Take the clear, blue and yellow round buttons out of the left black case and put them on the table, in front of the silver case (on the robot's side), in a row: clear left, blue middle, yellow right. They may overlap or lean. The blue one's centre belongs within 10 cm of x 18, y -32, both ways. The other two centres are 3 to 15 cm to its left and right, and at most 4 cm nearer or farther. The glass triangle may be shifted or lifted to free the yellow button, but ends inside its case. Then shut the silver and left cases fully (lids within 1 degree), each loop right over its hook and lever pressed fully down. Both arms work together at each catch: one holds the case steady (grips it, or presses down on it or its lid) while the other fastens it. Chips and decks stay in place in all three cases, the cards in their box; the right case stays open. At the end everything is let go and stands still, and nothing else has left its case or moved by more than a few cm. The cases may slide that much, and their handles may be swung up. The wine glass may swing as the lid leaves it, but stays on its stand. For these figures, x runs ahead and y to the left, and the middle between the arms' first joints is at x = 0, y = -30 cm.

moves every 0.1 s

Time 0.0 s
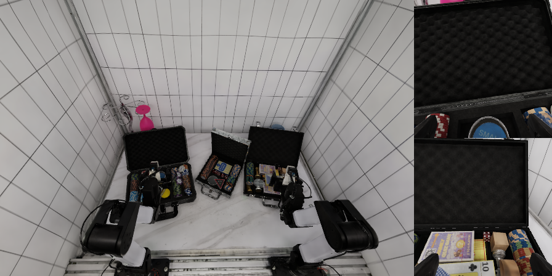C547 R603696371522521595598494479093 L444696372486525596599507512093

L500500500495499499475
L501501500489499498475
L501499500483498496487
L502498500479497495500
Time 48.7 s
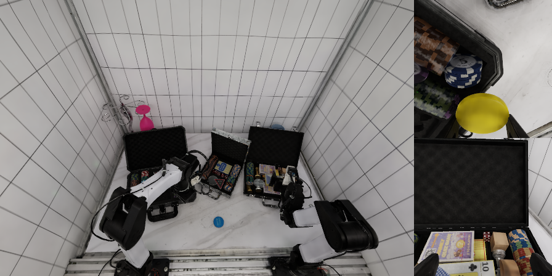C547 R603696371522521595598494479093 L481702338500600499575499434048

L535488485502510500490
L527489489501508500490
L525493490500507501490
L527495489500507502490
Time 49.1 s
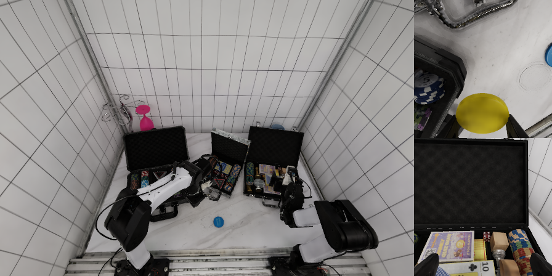C547 R603696371522521595598494479093 L492701334501600501567499426048

L535496485500510502490
L526495488500508501490
L524497490501504501490
L525500491
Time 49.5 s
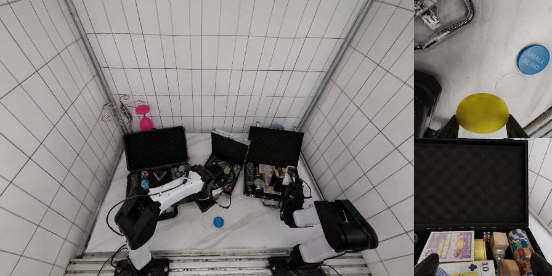C547 R603696371522521595598494479093 L502702329501600499559499419047

L534502489501500501490
L527500492
L527502494
L529503494502498500490
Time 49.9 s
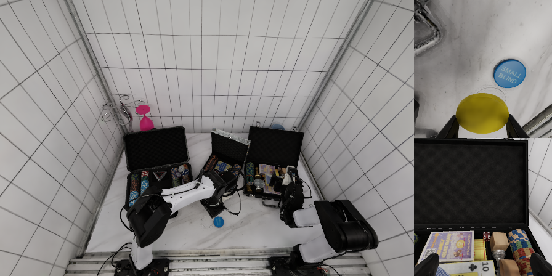C547 R603696371522521595598494479093 L512706325500600499557499418047

L537506492502498500490
L529504494
L528504494502497499490
L530503494503497499490
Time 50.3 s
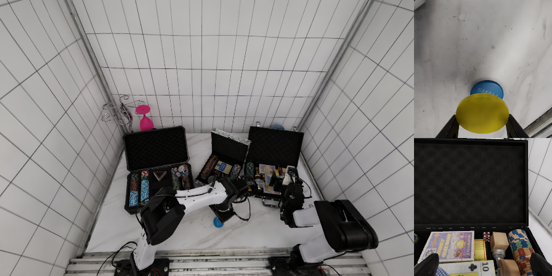C547 R603696371522521595598494479093 L522710321499600498557499418047

L536505493503497499490
L529504493502498499490
L523505495
L518505498502497500490
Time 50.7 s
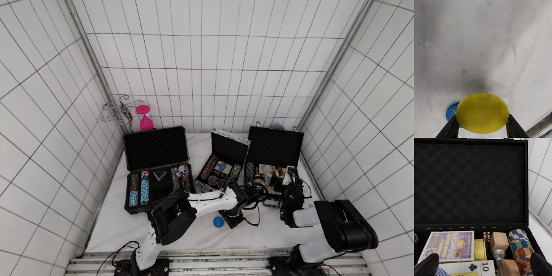C547 R603696371522521595598494479093 L531714318500600499557499418047

L519505499502497500490
L517504498
L511504499
L506503502
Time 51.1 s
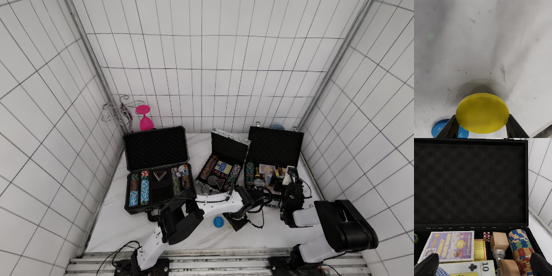C547 R603696371522521595598494479093 L536717317500600499558499419047

L503503504
L501505503
L499507502
L498508501
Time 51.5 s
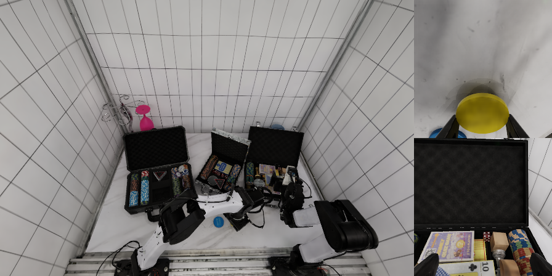C547 R603696371522521595598494479093 L537719317502600500559499419047

L497509501
L497506501
L497503501
L497500501
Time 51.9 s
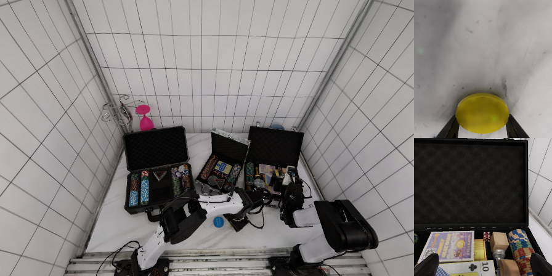C547 R603696371522521595598494479093 L537721317502600500559499419047

L497499501
L497499501
L496499501
L496499501
L496499501
L496499501
L497499501
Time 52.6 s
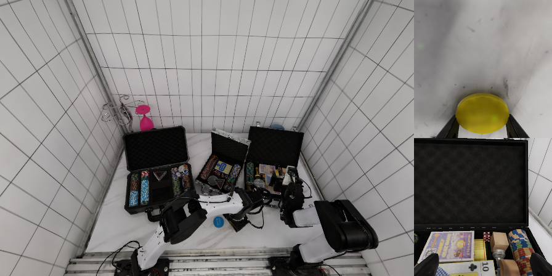C547 R603696371522521595598494479093 L537721317501600500559499419047

L498499501
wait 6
L502499501
hold
hold
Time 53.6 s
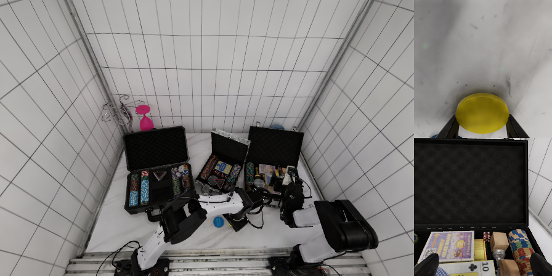C547 R603696371522521595598494479093 L537721317500600500559500419047

hold
hold
hold
R494494503498499495482 L500500500500500500514
R488488505496497491482 L500500499500500500509
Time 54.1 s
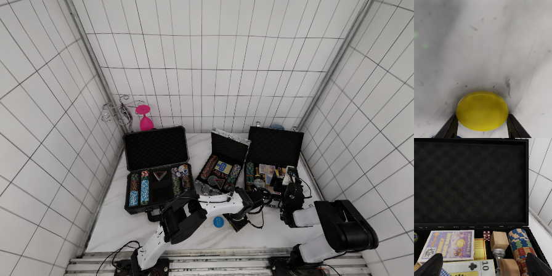C547 R603696371521522595598493480080 L537721318500600500559500419054

R480479509494496485491 L498488501500500500506
R476473511493495480500 L497476502
R478478510491496478500 L487469510
R482486507489498478500 L478465516
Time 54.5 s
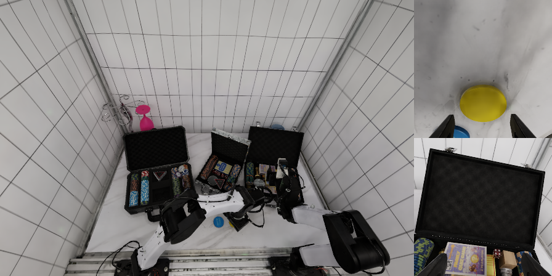C547 R594686375517520596597477487076 L536718318499600500559501420056

R487493504488499480500 L471465520
R487493504489499481500 L468462522
R487490505491499482500 L467464520501503498500
R485487506492498482500 L465466519500504499500
